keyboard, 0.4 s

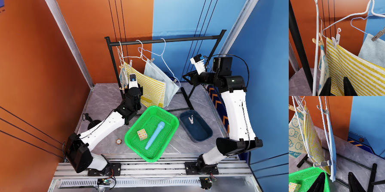R 241 443 523, -55 46 70, 80 5 59, 37. L -73 497 528, -15 1 99, 99 2 15, 21. Camera 877, 0 77 64, 100 0 0

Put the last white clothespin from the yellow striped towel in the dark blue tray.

R> a47 r7 w3 i2 q8 l1 x3 L> x1
